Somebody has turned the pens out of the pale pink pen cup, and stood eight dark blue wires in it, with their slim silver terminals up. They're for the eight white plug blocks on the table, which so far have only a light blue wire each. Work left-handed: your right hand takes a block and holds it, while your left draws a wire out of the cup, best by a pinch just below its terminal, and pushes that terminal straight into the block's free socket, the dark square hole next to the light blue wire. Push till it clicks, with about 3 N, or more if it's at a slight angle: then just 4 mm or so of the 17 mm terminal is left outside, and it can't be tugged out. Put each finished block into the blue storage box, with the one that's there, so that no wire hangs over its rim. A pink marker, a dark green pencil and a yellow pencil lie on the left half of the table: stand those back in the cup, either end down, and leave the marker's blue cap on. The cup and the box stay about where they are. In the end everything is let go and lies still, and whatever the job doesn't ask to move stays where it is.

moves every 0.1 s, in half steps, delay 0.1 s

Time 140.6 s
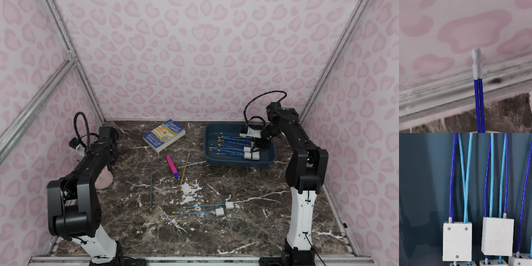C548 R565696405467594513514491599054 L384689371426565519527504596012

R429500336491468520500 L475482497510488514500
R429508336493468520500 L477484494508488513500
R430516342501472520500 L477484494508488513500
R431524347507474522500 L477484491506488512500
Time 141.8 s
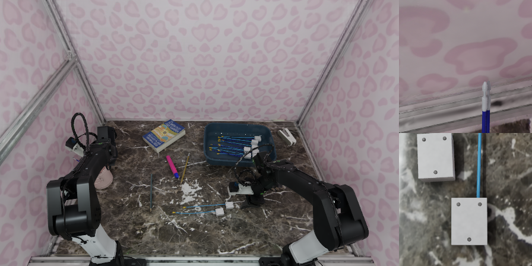C548 R545710344453588492486502599055 L381686371421559517522500598012

R490490498504500508500
R491490496504500508500
R492490494503498507500
R493494495
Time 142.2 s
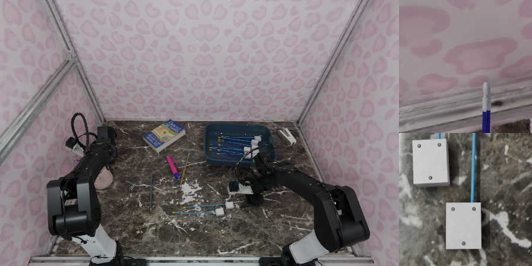C548 R544709345451587494487500599055 L381686371421559517522500598012

R497498498
hold
hold
hold
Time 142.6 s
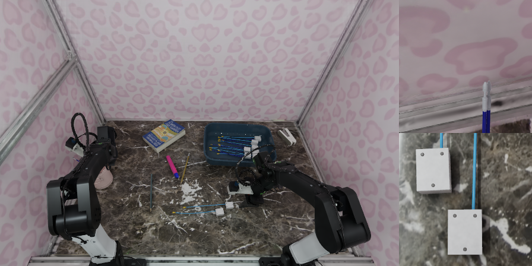C548 R543709344450586494486499599055 L381686371421559517522500598012

R494508505503500500500 L496496502503496500500
R485516511507500500500 L488492504503490500500
R474532509506500499500 L476490510504484501500
R468544504 L468482514508480503500
R472554502 L471482514509482504500
